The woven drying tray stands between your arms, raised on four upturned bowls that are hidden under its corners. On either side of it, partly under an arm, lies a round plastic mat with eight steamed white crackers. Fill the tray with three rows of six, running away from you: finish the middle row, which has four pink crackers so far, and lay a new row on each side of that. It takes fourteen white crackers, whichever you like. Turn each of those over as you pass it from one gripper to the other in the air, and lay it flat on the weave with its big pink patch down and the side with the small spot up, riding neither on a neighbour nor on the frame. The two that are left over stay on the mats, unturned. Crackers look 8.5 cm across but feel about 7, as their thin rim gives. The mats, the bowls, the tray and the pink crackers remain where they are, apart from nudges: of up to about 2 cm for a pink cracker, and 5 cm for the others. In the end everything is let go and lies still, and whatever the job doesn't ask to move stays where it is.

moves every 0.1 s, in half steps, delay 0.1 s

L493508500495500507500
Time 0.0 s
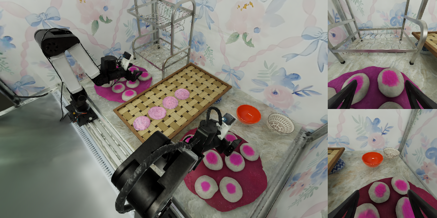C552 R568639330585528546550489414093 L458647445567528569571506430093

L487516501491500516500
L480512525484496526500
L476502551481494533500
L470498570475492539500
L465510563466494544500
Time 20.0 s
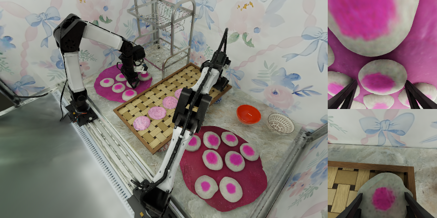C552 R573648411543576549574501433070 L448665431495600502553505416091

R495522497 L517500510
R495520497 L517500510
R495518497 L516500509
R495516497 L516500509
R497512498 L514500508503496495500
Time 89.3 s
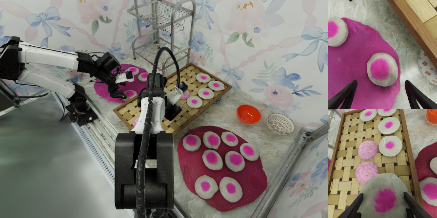C552 R511636361542574552564516425067 L446655405547587517518510402092

R533500492498512482490 L527460517508498486500
R529496491500510483490 L521470512507500487500
R523494495502508487490 L514482508506500492500
R518492496501506491490 L507490505
R510492497501504496490 L503496502
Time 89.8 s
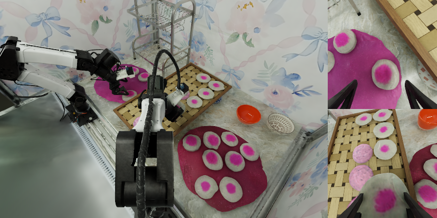C552 R514637360549571550562511423067 L449651407552583521519512403092

R504494498
R500496500
R497496500
R497496500
R497496500
R497498500
R497496500
R497496500
R498496503
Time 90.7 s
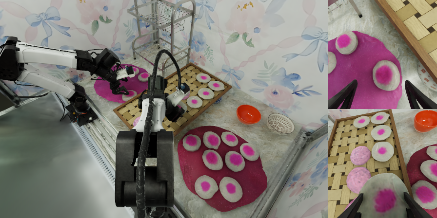C552 R515637360551571549562510422067 L449650407552582521519513403092

R498496503
R498494503
R498496503
R498498503
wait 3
R513506509499504502490 L502514497495500507500
R528512520497508500490 L506528495491500513500
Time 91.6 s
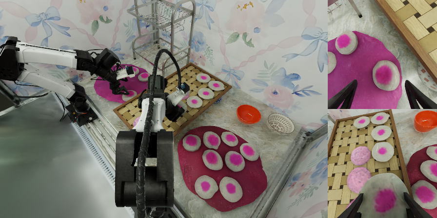C552 R515636360551571549562510422067 L449650407552583521519513403092

R540530526490512500490 L506544495488500521500
R542550527486514500490 L508548496487498522500
R533566519480510500490 L507546497487498522500
R526572511480508500490 L506546499487496522500
R517560504483506500490 L503538500490496517500
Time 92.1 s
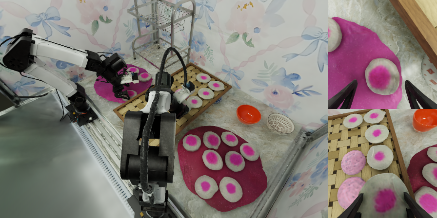C552 R522644365554575540556504417067 L450661406538592513515508401092

R510550503486504500490 L500530500491496513500
R506532502490502500490 L500518500494496508500
R506524499493502500490 L502512501495496507500
R505518496 L502506501495494504500
R503518495 L500504500496496502500
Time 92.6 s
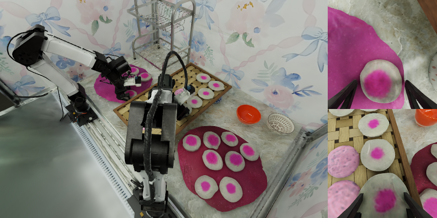C552 R523648366553577536555500417067 L450664406532594511515506401092

R503518495 L497504500496496502500
R505518493 L497504500496494502500
R503518495 L496504499498494503500
R503518495 L497504500498496503500
R503516495 L497504500
R503510495 L496504499
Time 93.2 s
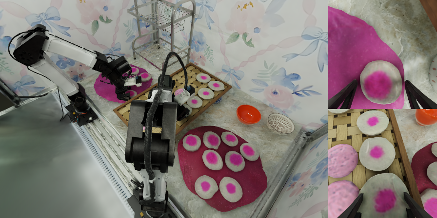C552 R523650366553577534555499417067 L450664406532594510516505401092

R504502498 L496502499
R502502497 L496502499
L497502498
L497502498
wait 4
R501502498500502500514 L500500500500500500461
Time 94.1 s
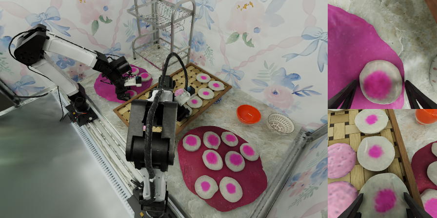C552 R523650366553577534555499416067 L450665406531594510516505401092

R501502498500502500513 L500500500500500500461
R501502498500500500509 L500500500500500500480
L500500500500500500488
L500500500500500500489
L500500500500500500489
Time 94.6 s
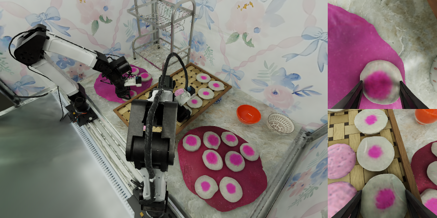C552 R524650366554577534554499416079 L450665406531595510517505402065

R490478497507500505500 L508468503506500485490
R481454499515498510500 L515436506512498469490
R464428502525500530500 L540390509518490444490
R448404507534502549500 L556366511517482428490
R437390519538504564500 L570370508506476423490
R432388533535504574500 L581380504495472420490
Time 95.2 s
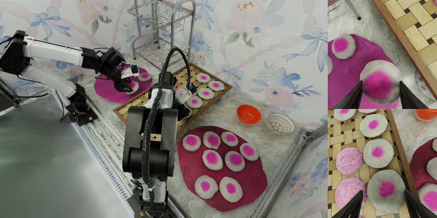C552 R520640366543580542551517416079 L457645408559578522525508404065

R428396535529504580500 L587388498484472420490
R423404529523504585500 L590386495475472418490
R419410521515504589500 L589380492469474416490
R417418519509504590500 L587376488463476414490
R417428517503502593500 L578384484456478417490
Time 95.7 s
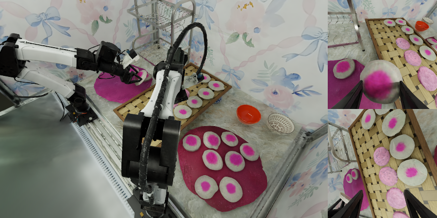C552 R512619374509582556528552419079 L472627406583550524538479410065

R416436514497502594500 L570390481451482418490
R417438509493500593500 L558396477447486420490
R417432507490500593500 L549396473444490420490
R416430504486498591500 L535396468440496423490
R418430501484498592500 L526398464437500423490
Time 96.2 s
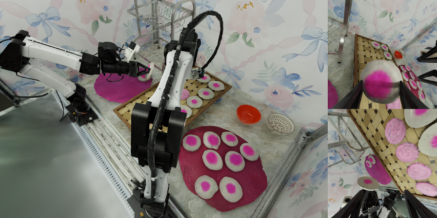C552 R504607380472578556495557418079 L483614400596521520529438427065

R423436501482498588500 L514408460438504429490
R428440500481496585500 L504418456440510433490
R440446501484494570500 L493438458451510445490
R449448503490494555500 L488452462458510455490
R450456501496490537500 L483464468473510469490
